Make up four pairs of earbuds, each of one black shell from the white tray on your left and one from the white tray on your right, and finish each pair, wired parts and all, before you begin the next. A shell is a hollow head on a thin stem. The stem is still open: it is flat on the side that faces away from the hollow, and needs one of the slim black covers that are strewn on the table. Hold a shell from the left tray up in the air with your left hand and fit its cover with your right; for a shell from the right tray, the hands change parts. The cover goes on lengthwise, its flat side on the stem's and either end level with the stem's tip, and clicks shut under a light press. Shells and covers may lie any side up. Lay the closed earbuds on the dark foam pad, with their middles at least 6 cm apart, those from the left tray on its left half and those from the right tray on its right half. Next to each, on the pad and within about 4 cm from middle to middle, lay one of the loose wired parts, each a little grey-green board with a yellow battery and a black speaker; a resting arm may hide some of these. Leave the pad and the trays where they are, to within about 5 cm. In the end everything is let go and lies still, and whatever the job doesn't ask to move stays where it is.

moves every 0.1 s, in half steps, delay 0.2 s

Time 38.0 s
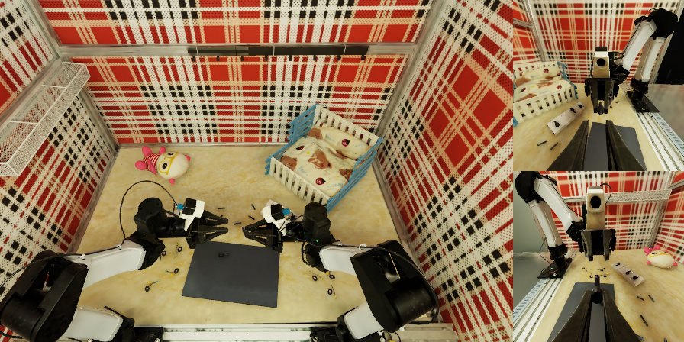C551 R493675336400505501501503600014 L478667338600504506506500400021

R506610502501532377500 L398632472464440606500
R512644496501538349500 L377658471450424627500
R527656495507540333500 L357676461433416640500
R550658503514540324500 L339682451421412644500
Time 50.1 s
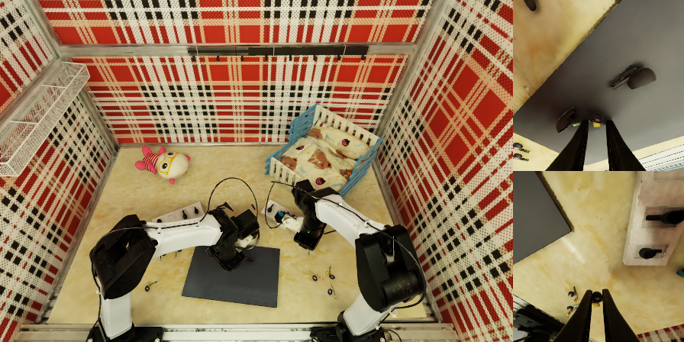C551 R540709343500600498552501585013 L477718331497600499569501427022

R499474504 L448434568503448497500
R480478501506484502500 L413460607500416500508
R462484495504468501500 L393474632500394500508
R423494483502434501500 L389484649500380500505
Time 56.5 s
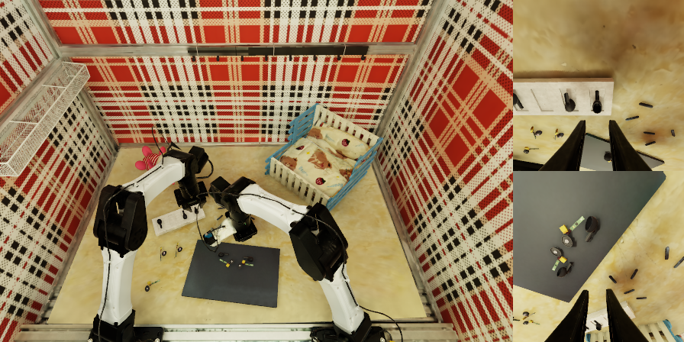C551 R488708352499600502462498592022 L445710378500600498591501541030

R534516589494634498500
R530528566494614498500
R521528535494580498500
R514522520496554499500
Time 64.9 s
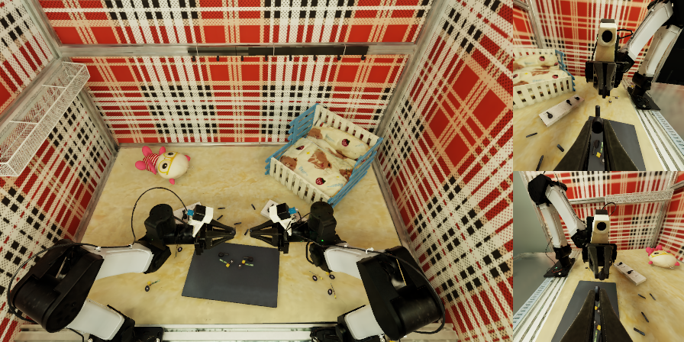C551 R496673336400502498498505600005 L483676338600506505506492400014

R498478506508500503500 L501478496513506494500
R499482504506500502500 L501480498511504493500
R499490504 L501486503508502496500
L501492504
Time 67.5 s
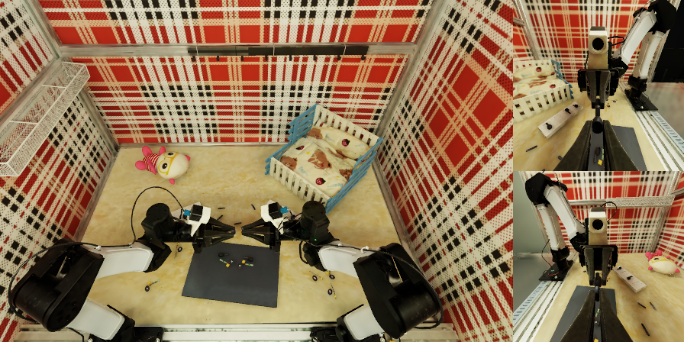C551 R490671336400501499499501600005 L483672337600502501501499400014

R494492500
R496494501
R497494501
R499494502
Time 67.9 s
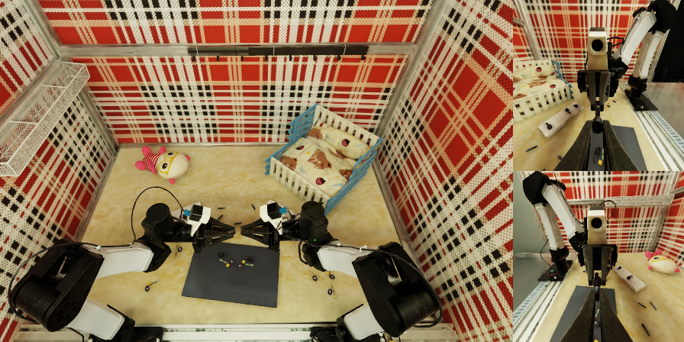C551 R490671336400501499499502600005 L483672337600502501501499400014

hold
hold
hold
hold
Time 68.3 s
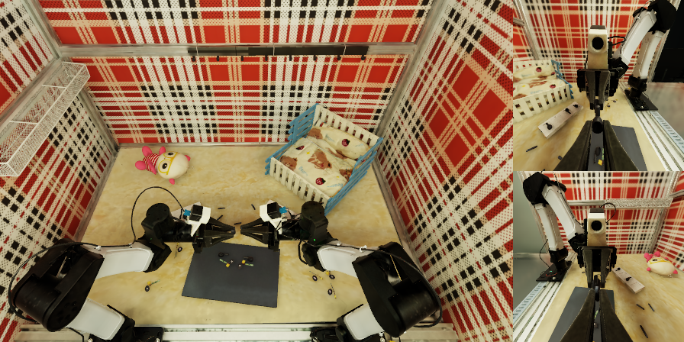C551 R489670336400501500500500600005 L483672337600502501501499400014

hold
R496500499
R494500498
R488498498
R484500498
R480500501
R480504503
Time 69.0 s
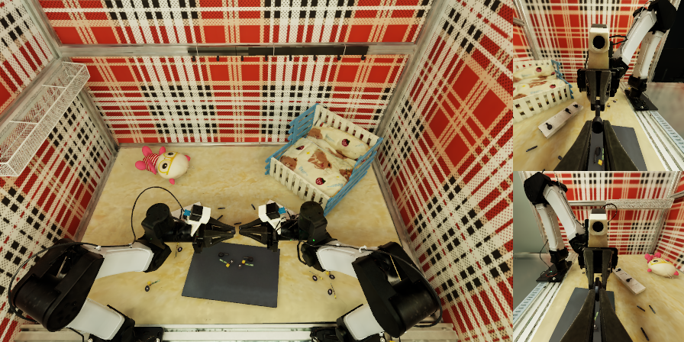C551 R488670336400500499499499600005 L483672337600502501501499400014

R482506502
R485504501
R491504501
R494504500
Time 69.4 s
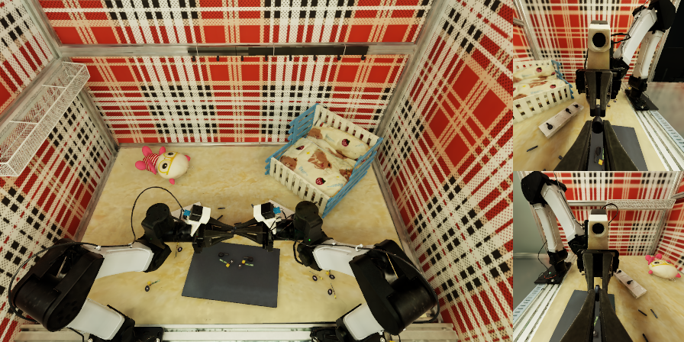C551 R485670336400500500500499600005 L483672337600502501501499400014

R494504498
R494504498
R494504498
R494504498
R495504496
R497504497
R497504497 L503500497
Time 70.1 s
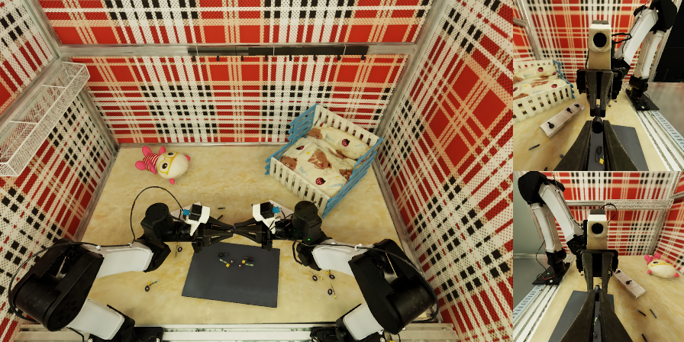C551 R485670336400500500500499600005 L483672337600502502502499400014

R499504496498498499518 L503500497
R501504496498498499518 L503500497
R505504498498498499512
R512502502
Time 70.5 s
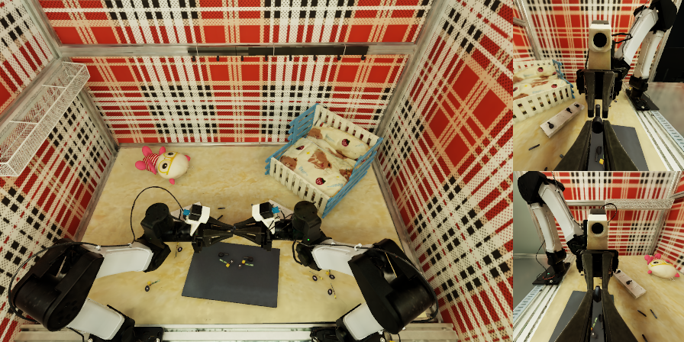C551 R484670336400500500500499600016 L483672337600502501501499400014

R523502502 L493500502
R533502503 L487500502
R555502501 L474500501
R575502497499502497500 L462500499
R574510501498512489500 L454512498501498515500
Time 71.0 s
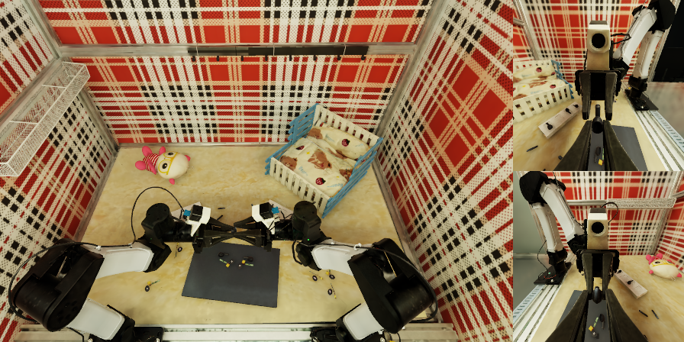C551 R485670336400501500500500600022 L483672337600502501501499400014

R563518503497522480500 L452524491500498530500
R546542525488546462508 L449548488503496563500
R538570548479570446508 L444576495502494590500
R539594576464596428505 L430620494502488624500
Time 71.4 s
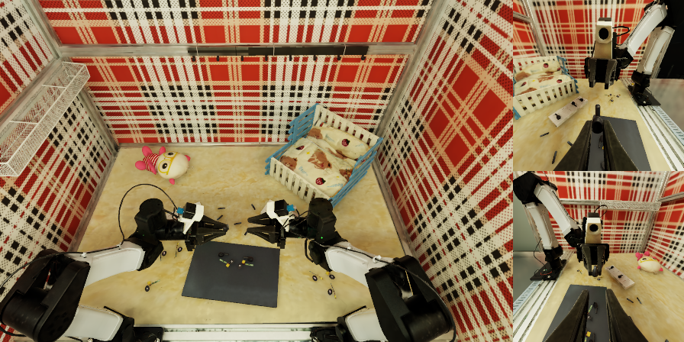C551 R495668339400504508508496600023 L477672339599509505505502400014

R543604592453612417500 L408656490504482654500
R560610604439626416500 L389676484514482679500
R579616607429636419500 L373684476522488693500
R590622605415642429500 L365686475523494680500
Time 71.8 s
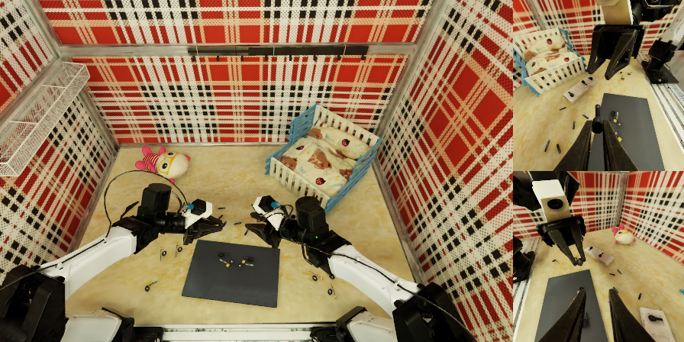C551 R494675347416535542545500589030 L474680344588545515512510401014

R599618593410644438500 L356680487522492657500
R601606581406642454500 L378640497520494617500
R600596564403640467500 L403602504519494583500
R597594543402634484500 L434562506514496550500
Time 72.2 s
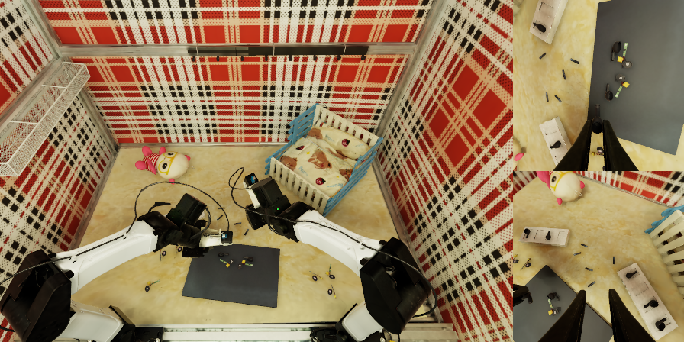C551 R497689366468577555588504546030 L463704341529592525497527404014

R597596531402632495500 L457538506510498527500
R585586505414610503500 L475518504506500513500
R563576484425590509500 L484512498504500508500
R543548462446562508500 L486512493500500506500
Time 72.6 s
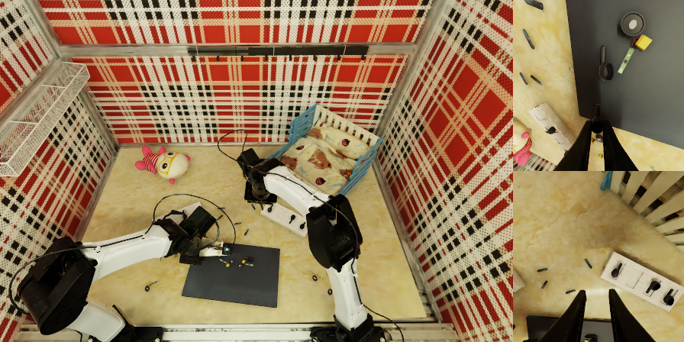C551 R504703383499596527599505485030 L454714342504595531491531406014

R529526461462540505500 L485514488498500506500
R518508462473524503500 L484514486496502505500
R516504474482516502500 L484516486495502507500
R518506479485512499500 L488510487496500505500
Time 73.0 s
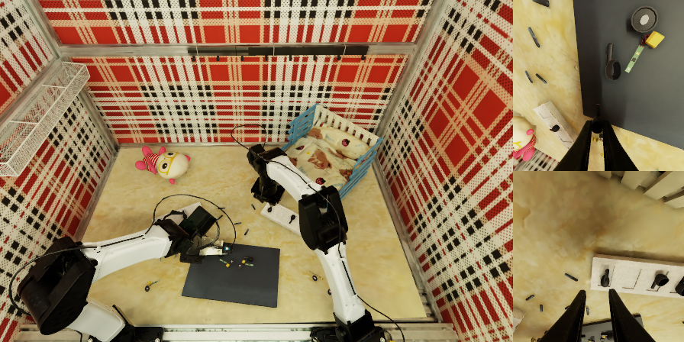C551 R509710383500600506590502456030 L454714343504594534491534406014

R520510480486510497500 L492504493
R521510482488510498500 L496504494
R521510484488510498500 L496502494
R518510485490508499500 L497502497
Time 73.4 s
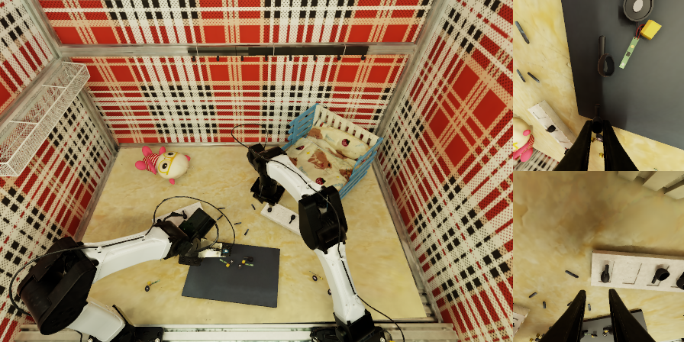C551 R508710382499600504589502454030 L453715342502595533490533406014

R513508488492504499500 L497500497
R512508491494502498500
R508508494
R506508496
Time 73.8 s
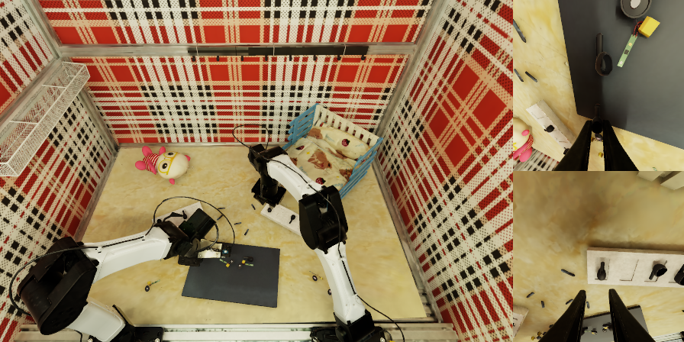C551 R509710381499600500588501452030 L453715342502595532490532406014

R501506496
hold
hold
hold
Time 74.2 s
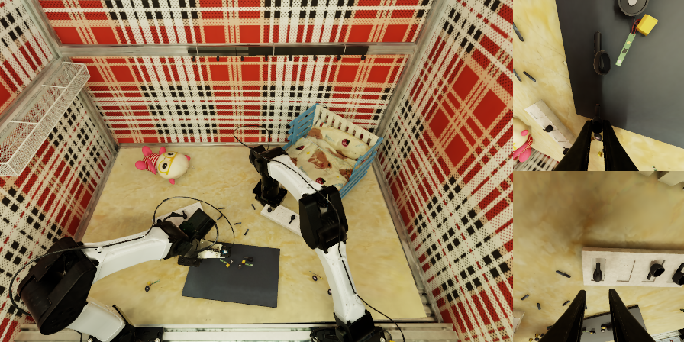C551 R510711380500600498587499451030 L452715341501595532489531406014

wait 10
L502504501
L502508501
L502510501
L502516501
L502514501
L502512501
L501510503500502500514
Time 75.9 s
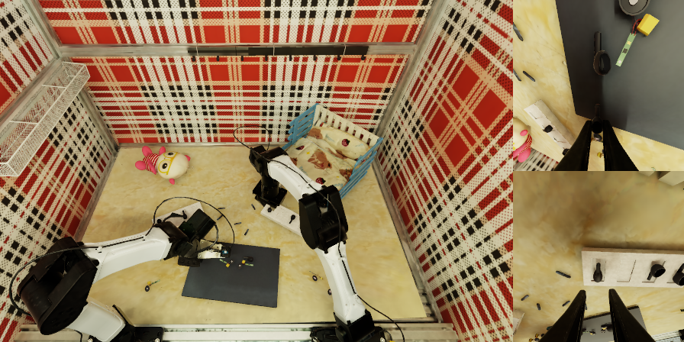C551 R510711380500600499587499451030 L452716341501595532490532406014

L502510501500502500513
L500512500500502500508
L500510500
L500506500
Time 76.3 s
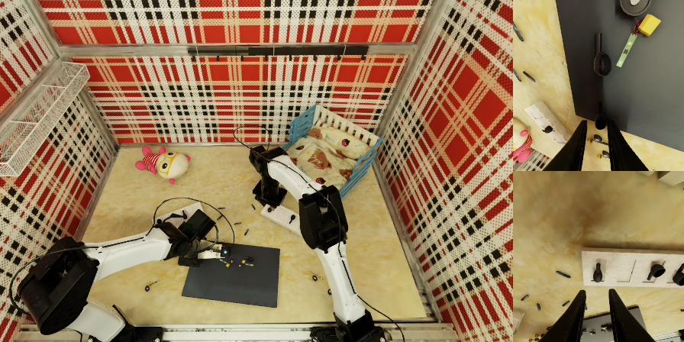C551 R510711380500600499587499451030 L452716341502595532490532406026

hold
L502498501
L502496501
L500476500
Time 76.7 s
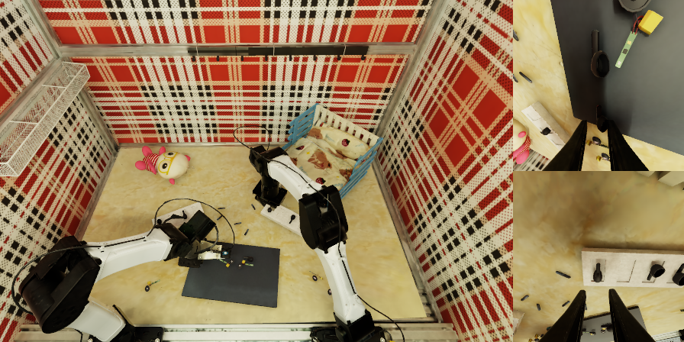C551 R510711380500600499587499451030 L452717341502595532490532406026

L500456500
L495446509497498501500
L493438519
L475450551492494497500
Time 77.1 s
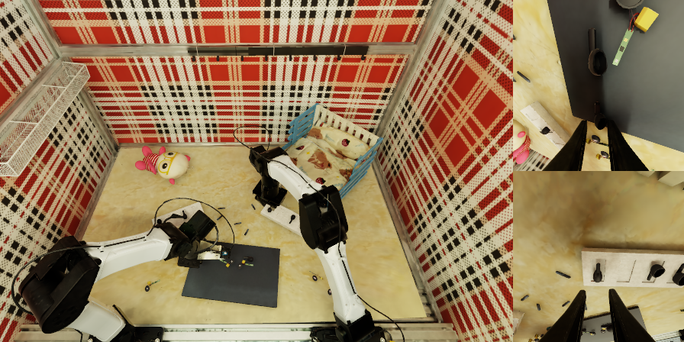C551 R510711380500600499587499451030 L452716341501595531489531405026

L451468576484488498500
L466484619473484499495
L494498642462484499495
L551510643459486496500
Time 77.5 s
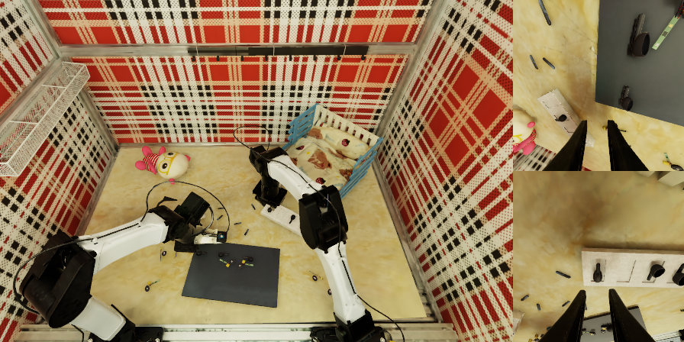C551 R510711380500600499587499451030 L448710352499596529496529404025

L587514631458484493500
L595516585462486495500
L588518546463486495500
L551512493467488499500
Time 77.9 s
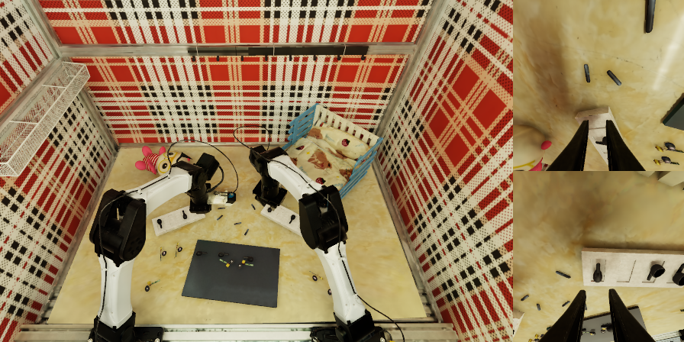C551 R510711380500600499587499451030 L456712383499599516505516401022

L520504469472490501500
L496498458478492503500
L494494468485494501500
L499492480490494499500
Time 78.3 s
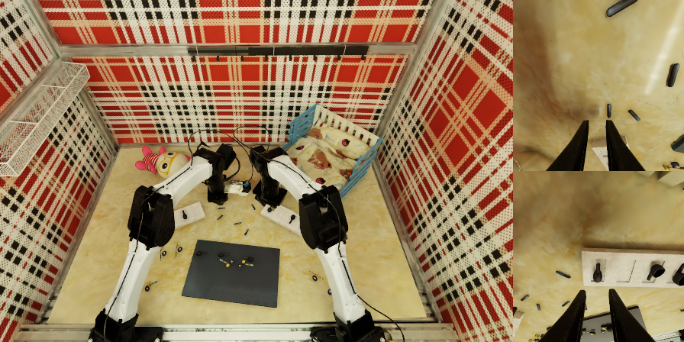C551 R510711380500600499587499451030 L466716389501600507508507401022

L501492485492496497500
L502492488492496497500
L501492492494496498500
L501494496
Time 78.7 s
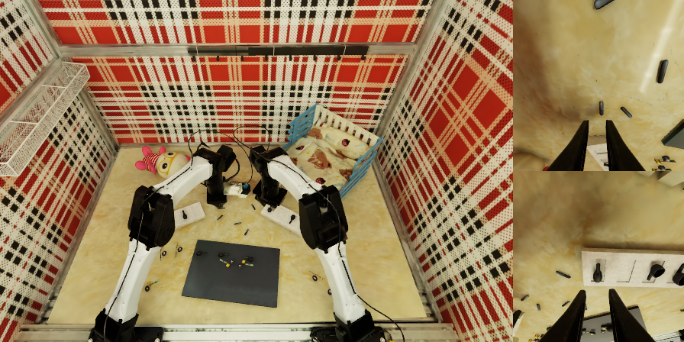C551 R510711380500600499587499451030 L465716387500600503509503400022

L499502496
L497506497
L498506499
L497506501
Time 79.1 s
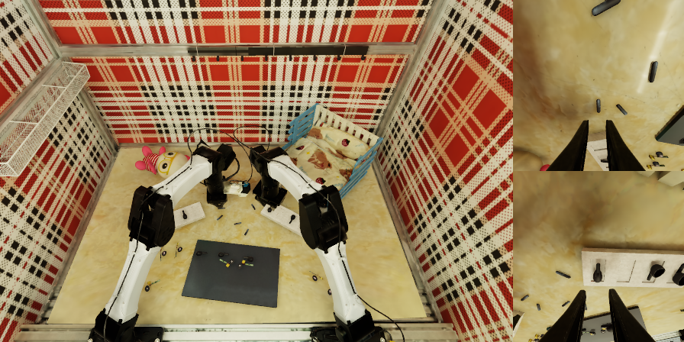C551 R510711380500600499587499451030 L466714386501600501511501401022

L497506501
L499504502
hold
hold
